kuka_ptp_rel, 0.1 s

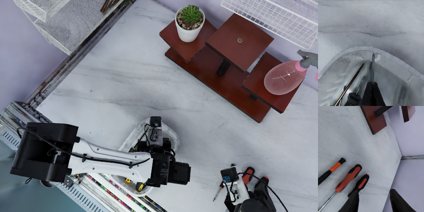R joints 25 49 29 -21 25 -46, 271 -247 147, 79 -9 -61, 51 -46 73, 47. L joints -63 111 69 -55 -41 -97, 239 74 53, 53 38 -76, 53 -85 -5, 3. Camera 148 -5 759, 26 17 -95, 57 -82 0

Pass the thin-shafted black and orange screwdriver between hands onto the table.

R: PTP_REL {A1 0.42, A2 -3.57, A3 -2.84, A4 2.78, A5 -1.30, A6 -4.03}
R: GRIP(47.4)
L: PTP_REL {A1 0.89, A2 -1.10, A3 1.06, A4 -1.01, A5 0.25, A6 1.19}
L: GRIP(0.0)
